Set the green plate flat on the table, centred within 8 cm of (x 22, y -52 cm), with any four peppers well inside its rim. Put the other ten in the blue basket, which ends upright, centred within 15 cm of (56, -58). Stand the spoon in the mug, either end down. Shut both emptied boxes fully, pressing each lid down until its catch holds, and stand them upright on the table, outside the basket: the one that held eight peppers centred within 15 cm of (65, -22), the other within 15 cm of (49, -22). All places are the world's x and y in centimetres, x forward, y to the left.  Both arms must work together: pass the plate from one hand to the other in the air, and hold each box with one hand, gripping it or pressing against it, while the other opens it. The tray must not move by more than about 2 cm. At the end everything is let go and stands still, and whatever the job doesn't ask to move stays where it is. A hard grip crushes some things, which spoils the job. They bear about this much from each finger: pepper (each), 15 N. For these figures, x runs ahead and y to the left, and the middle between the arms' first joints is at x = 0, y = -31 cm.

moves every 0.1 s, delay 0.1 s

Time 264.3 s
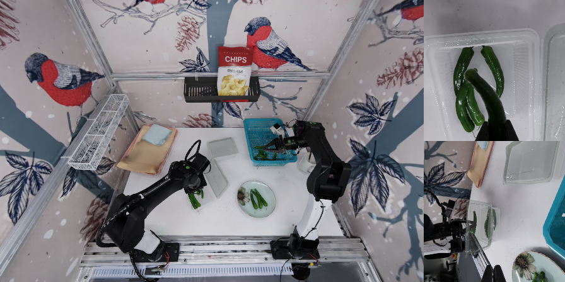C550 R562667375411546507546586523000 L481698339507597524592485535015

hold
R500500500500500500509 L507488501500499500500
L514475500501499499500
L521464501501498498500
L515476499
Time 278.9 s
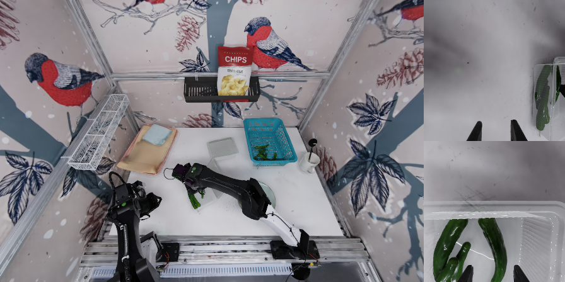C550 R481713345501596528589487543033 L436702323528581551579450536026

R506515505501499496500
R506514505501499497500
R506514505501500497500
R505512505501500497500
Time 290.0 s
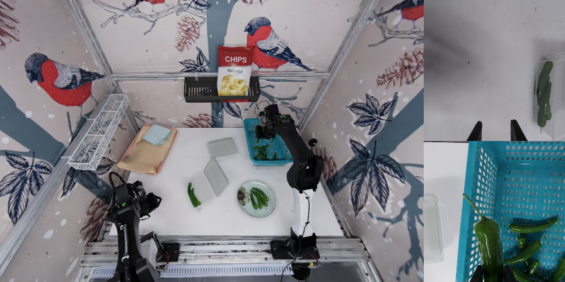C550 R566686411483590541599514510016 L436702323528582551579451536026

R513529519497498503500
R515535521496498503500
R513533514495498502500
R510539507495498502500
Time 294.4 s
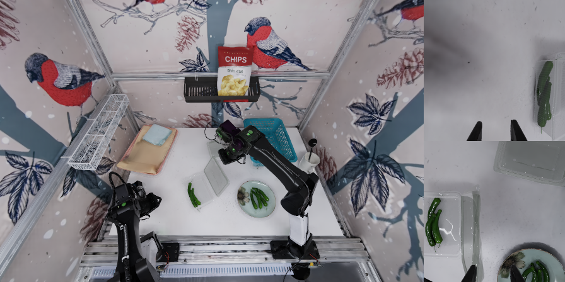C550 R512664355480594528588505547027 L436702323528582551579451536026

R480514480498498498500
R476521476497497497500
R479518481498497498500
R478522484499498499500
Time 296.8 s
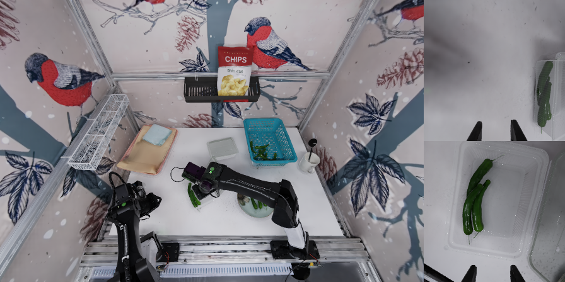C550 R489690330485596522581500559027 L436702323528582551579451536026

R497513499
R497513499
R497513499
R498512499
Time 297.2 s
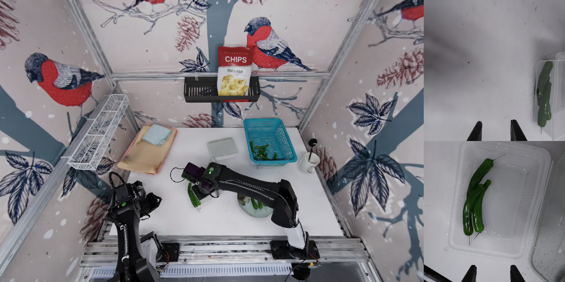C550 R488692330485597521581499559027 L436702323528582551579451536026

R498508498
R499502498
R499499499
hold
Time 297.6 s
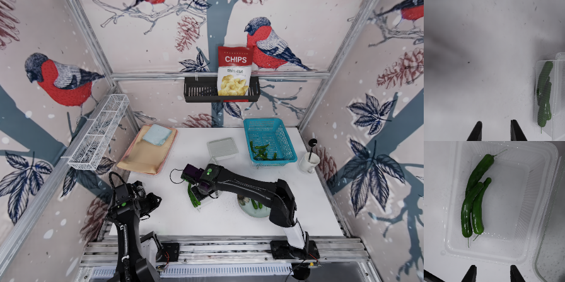C550 R488694329486597520581499559027 L436702323528582551579451536026

hold
hold
R494512500497499502500
R487526501494499504500
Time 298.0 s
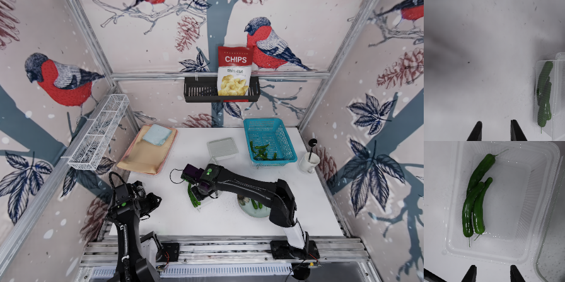C550 R488694329486597520581500559027 L436702323528582551579451536026

R487529502493499504500
R486533503492499505500
R486529504493499506500
R487525507494500507500
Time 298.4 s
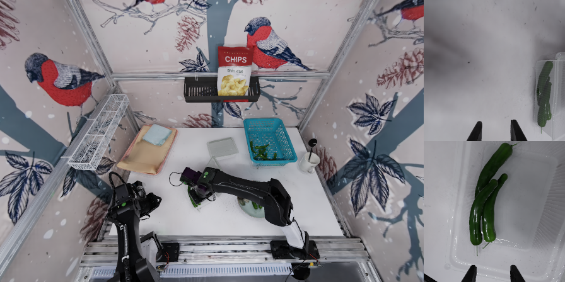C550 R484703327483598512580507560027 L436702323528582551579451536026

R489521507496500506500
R492518506497499504500
R494515505499499503500
R496513506
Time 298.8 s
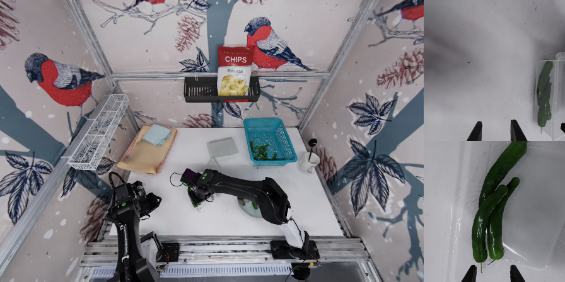C550 R481710328479597508580512559027 L436702323528582551579451536026

R499513506
R499512506
R499512505
R500512505499500500500
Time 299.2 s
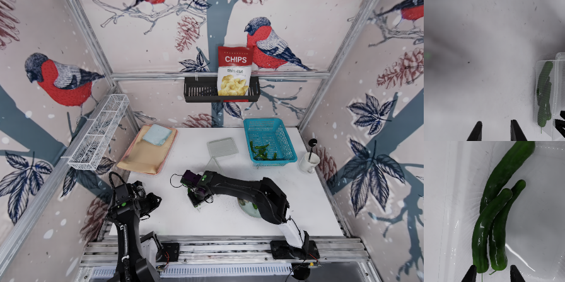C550 R480713328478597508579514559027 L436702323528582551579451536026

R500511505
R501509504
R502506505
R502504505
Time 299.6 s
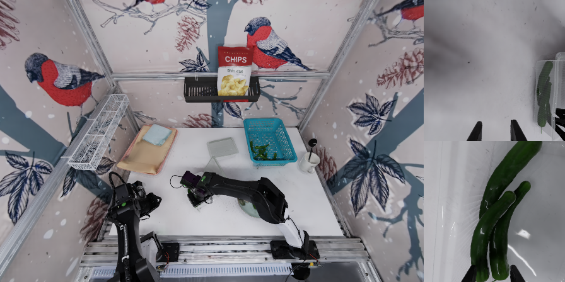C550 R480716328478597507579514560027 L436702323528582551579451536026

R502503505
R503503505
R503503505
R503503505
R502503503
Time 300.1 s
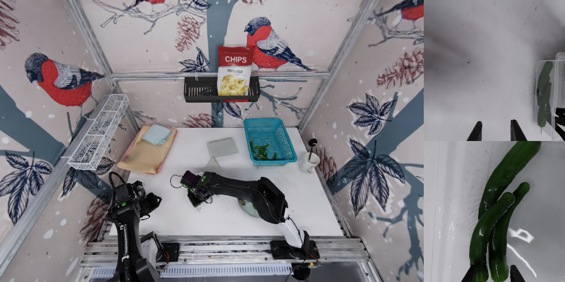C550 R480716328477597507579514559027 L436702323528582551579451536026

R501502501
hold
hold
hold
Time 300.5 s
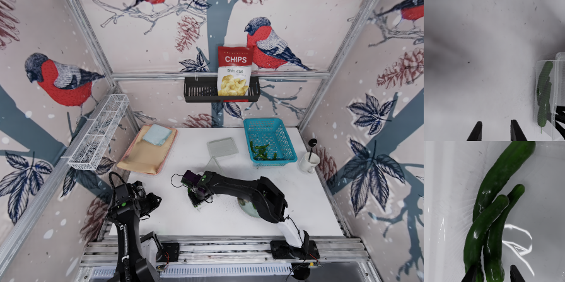C550 R480716329478597507579514559027 L436702323528582551579451536026

R500506500
R500512499
R500518500
R500521499
R502520499500500499495
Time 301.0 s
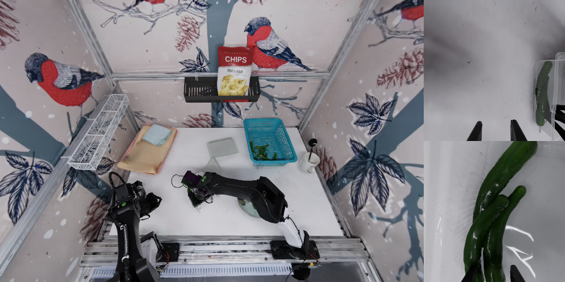C550 R479718329476597507579515559027 L436702323528582551579451536026

R504519498499500498495
R504514498499500497495
R501507499500500499495
R502507499500500499495
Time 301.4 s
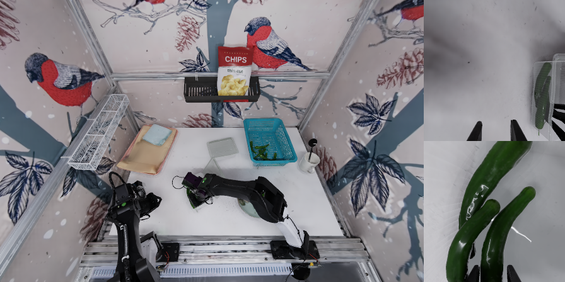C550 R480721329476597507579515559020 L436702323528582551579451536026

R502507499500500499495
R502507499500500498495
R503507498499500498495
R503507498499500498509
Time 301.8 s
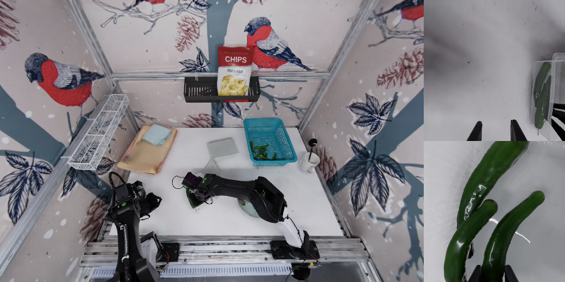C550 R480721329475597508579515560018 L436702323528582551579451536026

R503506498
R503506498
R503506498
R503506498
R503506498
R503506498
R503506498
R503506498
R503506498
R504493499
R505479499
R505463500
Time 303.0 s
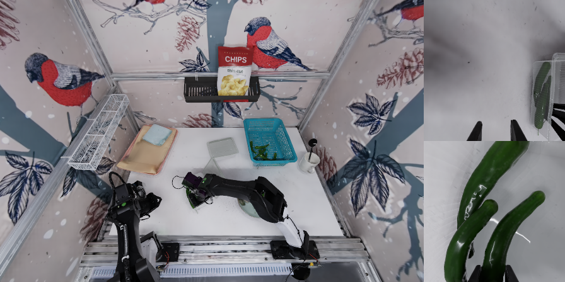C550 R480721329475597507579515560018 L436702323528582551579451536026

R504447501
R500431503
R498420504502500503500
R500434503502500503500
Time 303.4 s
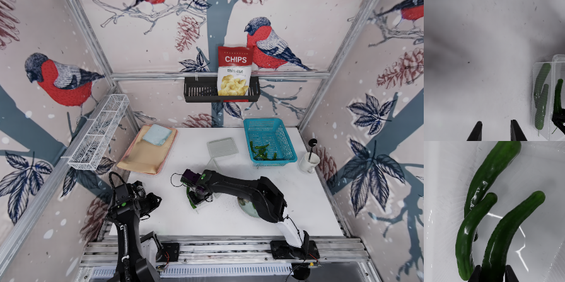C550 R481713329480598505579513559018 L436702323528582551579451536026

R503451501501500503500
R507468499
R504470500501500503500
R500469503503501505500
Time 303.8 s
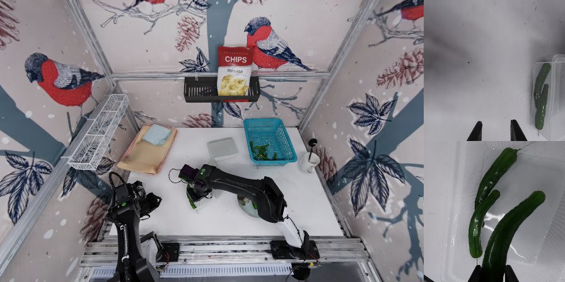C550 R481706329482598504579512560018 L436702323528582551579451536026

R499469504503501505500
R497469504503501506500
R496471504503501506500
R497479503502500505500
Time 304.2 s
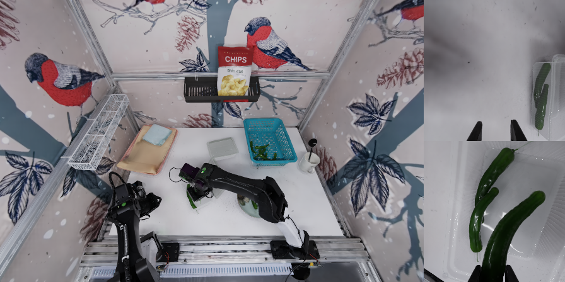C550 R481703329480598505579513560018 L436702323528582551579451536026

R498491501
hold
R500506499
R500506500
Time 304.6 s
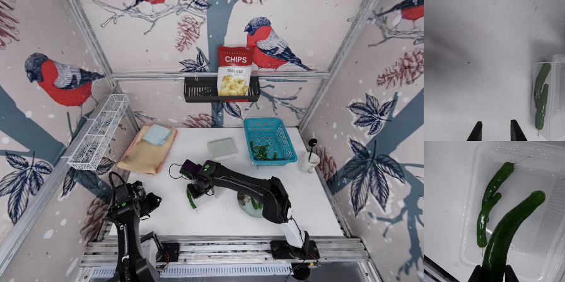C550 R481697330476597507579515560018 L436702323528582551579451536026

R500505500
R500505500
R500505500
R500505500
R500505500
R500505500
R500505500
R511485508501502501500
R522466517503503503500
R533447524504504504500
R538429526506504507500
R537418523507503509500
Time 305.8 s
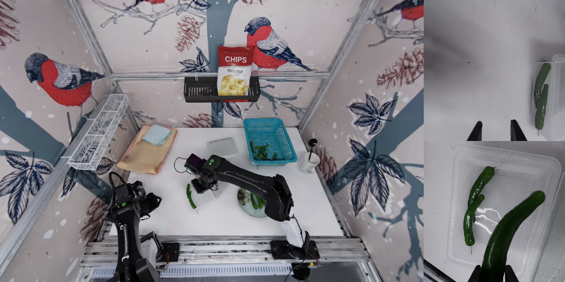C550 R487693336477597508581514557018 L436702323528582551579451536026

R536418520507502509500
R540427520506502507500
R545437522504502505500
R547457520503502502500
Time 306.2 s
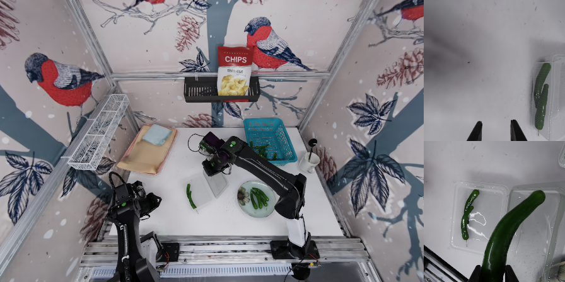C550 R497670347468593517583518553018 L436702323528582551579451536026

R545471518502502501500
R541482514502501500500
R528486508
R528488509502500501500
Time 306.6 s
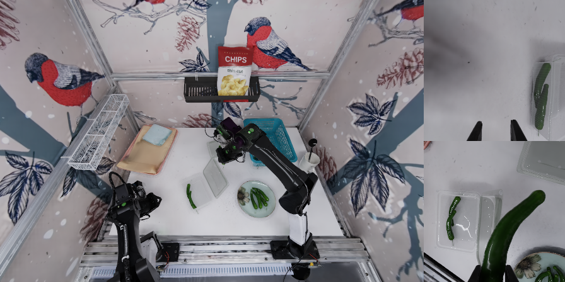C550 R512663357469593521586518549018 L436702323528582551579451536026

R530489512503501501500
R536490517503502501500
R529489513503501501500
R527488513504501502500
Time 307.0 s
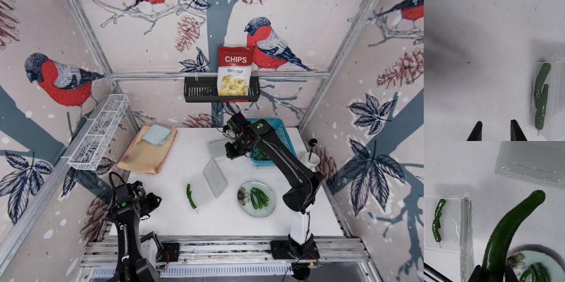C550 R521663363471593522587517546018 L436702323528582551579451536026

R527488513504500502500
R532488516504501502500
R527487514504501502500
R526488515505501502500
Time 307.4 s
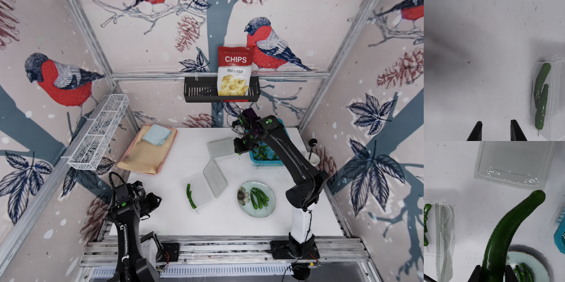C550 R531663370472593524589516543018 L436702323528582551579451536026

R525488516505500502500
R529489519505501502500
R524489517504501502500
R522498517503501501500
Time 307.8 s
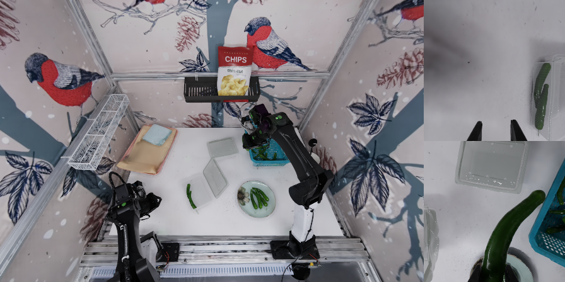C550 R541662376473592527591515540018 L436702323528582551579451536026

R520508518500500501500
R523519520498500500500
R518517518
R515521516499500500500
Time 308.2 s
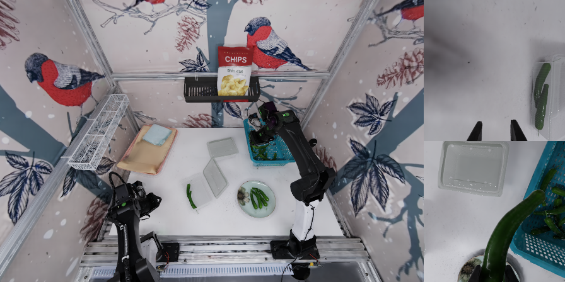C550 R550665382474593527592515537018 L436702323528582551579451536026

R511525514498500500500
R514533516497500500500
R512528515
R513530515497501500500
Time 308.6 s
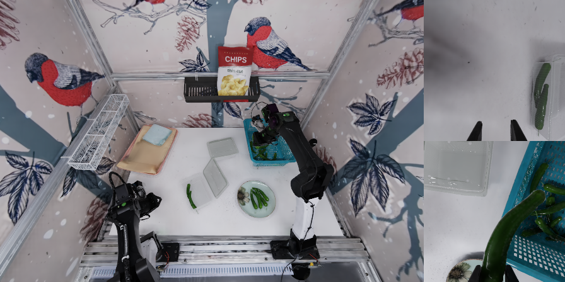C550 R557674387477594523593515534018 L436702323528582551579451536026

R512530516497500500500
R515535517496501500500
R512530513497501500500
R513530513497501500500
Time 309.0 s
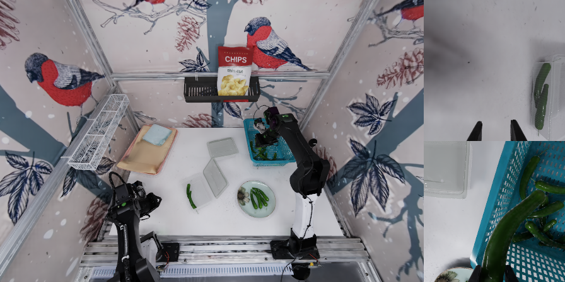C550 R562683391478595520594515532018 L436702323528582551579451536026

R513530513497500499500
R516535516496501499500
R513529514496501499500
R509528512
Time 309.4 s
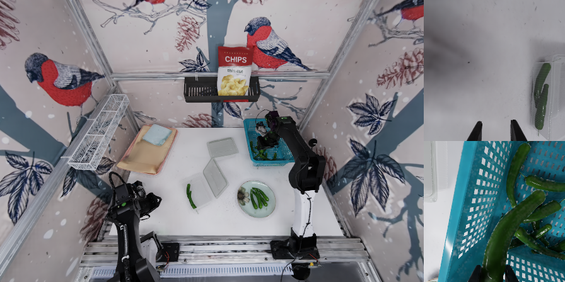C550 R567694394480597514594515529018 L436702323528582551579451536026

R505527511501500500500
R503528508
R502538505
R501544504
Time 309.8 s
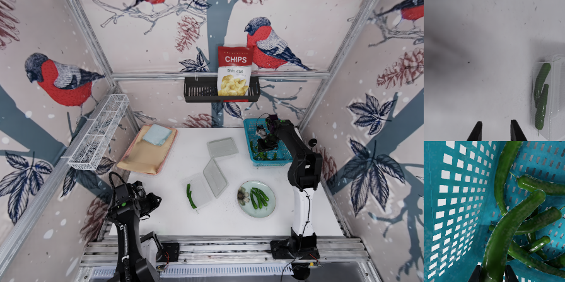C550 R570702396481597513595515528018 L436702323528582551579451536026

R499537505
R499523506502499501514
R499509507503500501511
R499504504502500501505
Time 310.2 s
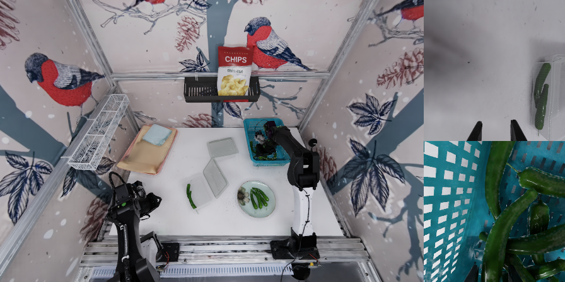C550 R570712397481597512595515528027 L436702323528582551579451536026

R499504501
R496483496
R494461492500500500500
R488443482502501500500
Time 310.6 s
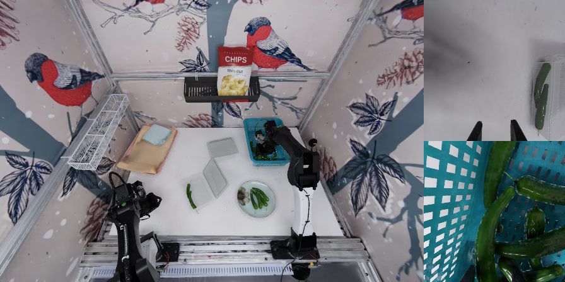C550 R570712398481597514595515529029 L436702323528582551579451536026

R482432472504502501500
R477426463505502501500
R473426458505502500500
R473434456503503500500
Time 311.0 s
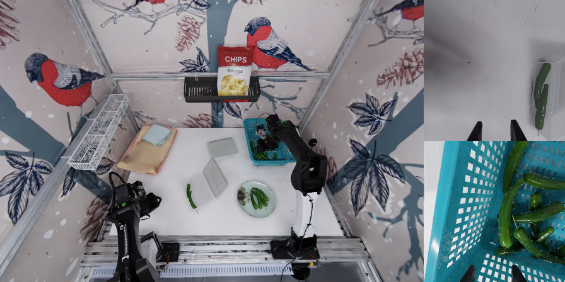C550 R566693392480596519595514529029 L436702323528582551579451536026

R476441456502504499500
R477445454501505499500
R477444455502505499500
R474451458503505500500
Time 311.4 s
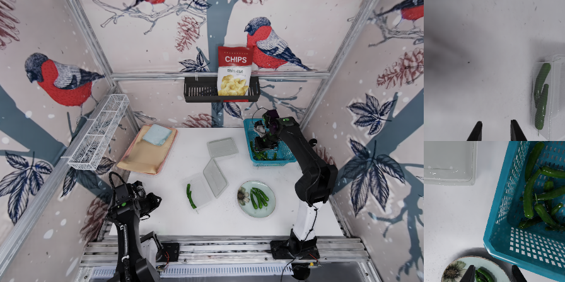C550 R557674379480596522595513529029 L436702323528582551579451536026

R472459461503506500500
R473470463502506500500
R471480465501507499500
R470485467502507499500
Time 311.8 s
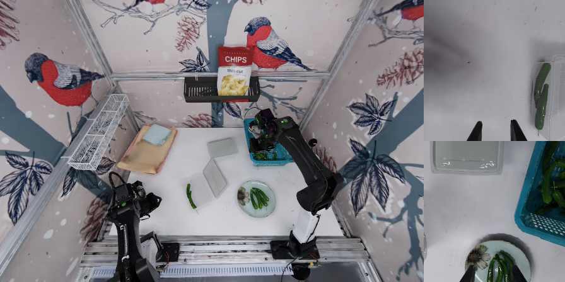C550 R547666370480595524595513528029 L436702323528582551579451536026

R469488466502507499500
R469490466502507500500
R470491468502508500500
R470491469502508500500
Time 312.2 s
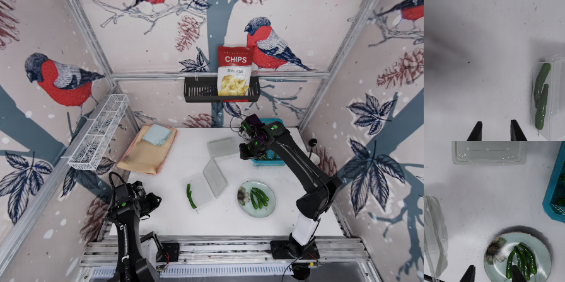C550 R535664360481595525596512526029 L436702323528582551579451536026

R471491469502508500500
R471491469502508499500
R471490470502508500500
R470491472502509500500
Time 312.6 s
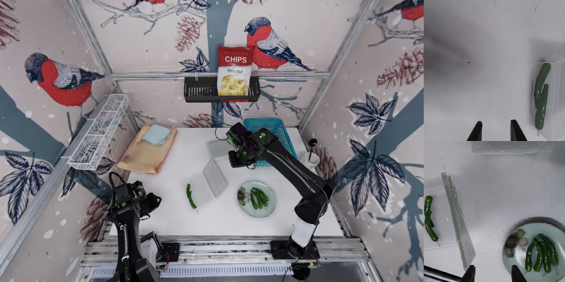C550 R524664350483595525596511524029 L436702323528582551579451536026

R469497474502509499500
R468502476501509498500
R469511479501508497500
R470516483501508497500
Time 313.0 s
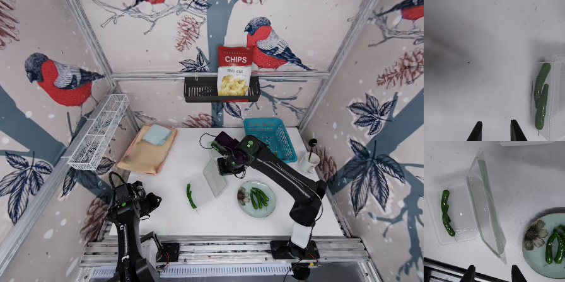C550 R512663341484595526597511521029 L436702323528582551579451536026

R472520485501508496500
R471524489501507496500
R471526492502506497500
R472527493502506497500
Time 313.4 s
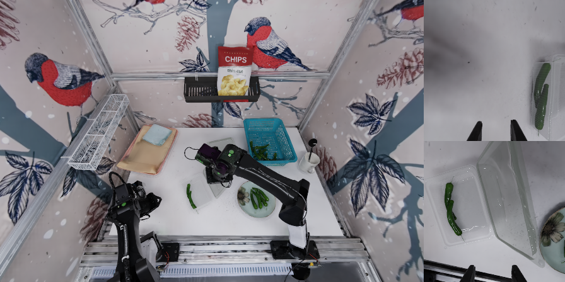C550 R502672335490597524598506517029 L436702323528582551579451536026

R470527494503505498500
R468527494503505498500
R469525494503504499500
R477516496504504500500
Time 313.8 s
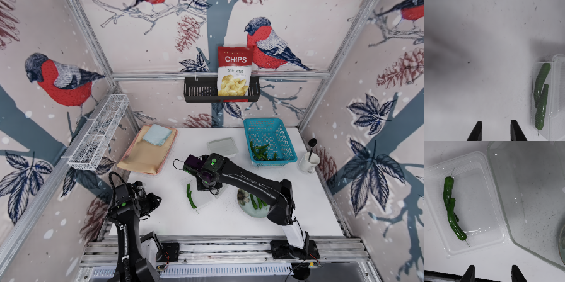C550 R494683332495597522599502515029 L436702323528582551579451536026

R482512497504504500500
R483508498504504500500
R483508498503503500500
R486510496503502499500
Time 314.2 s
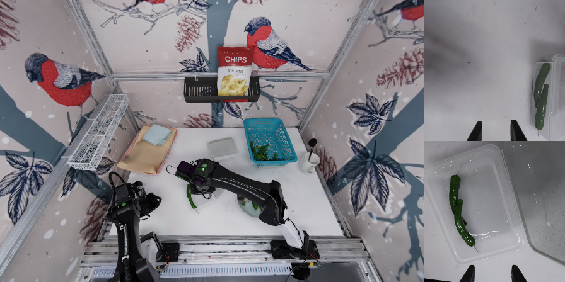C550 R488688331496597523599501513029 L436702323528582551579451536026

R491509495502502498500
R492506496503502498500
R492504497503502499500
R493504497503502499500
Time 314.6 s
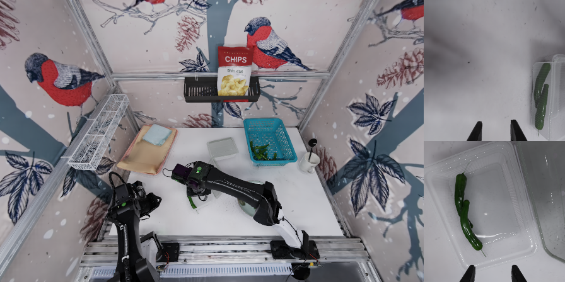C550 R484692331496597523599501512029 L436702323528582551579451536026

R494505496503502498500
R494505496503501498500
R496503497503501498500
R499501497502501498500
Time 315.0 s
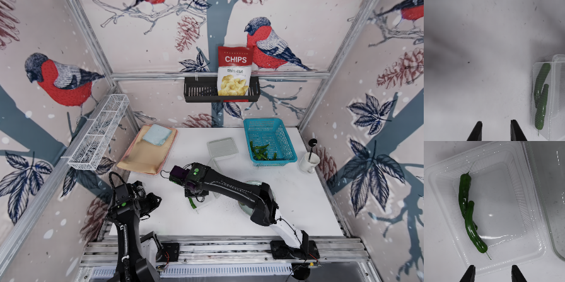C550 R482694330497597523599501512029 L436702323528582551579451536026

R500498498503501498500
R501498498503501498500
R502499497502501498500
R502500497502501498500
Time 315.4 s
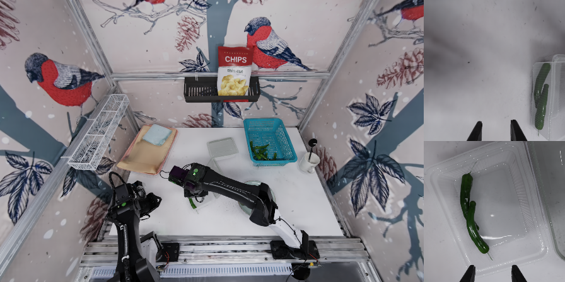C550 R481694330496597523599501511029 L436702323528582551579451536026

R501500497
R501500498
hold
hold
